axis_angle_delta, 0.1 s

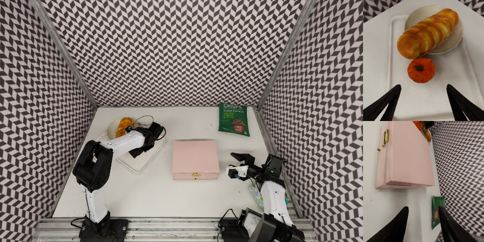R 262 -277 138, 67 60 -44, 60 -9 79, 55. L 383 209 77, 39 50 -77, 77 -64 -2, 87. Camera -104 -41 894, 63 1 -78, 0 -100 -1

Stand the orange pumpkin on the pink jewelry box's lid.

right position: -0.1 0.2 0.1; rotation: 0.73 -0.10 0.68 0.6; gripper: 5.4
left position: 0.0 0.0 0.0; rotation: -0.29 0.95 0.06 0.1; gripper: 8.7
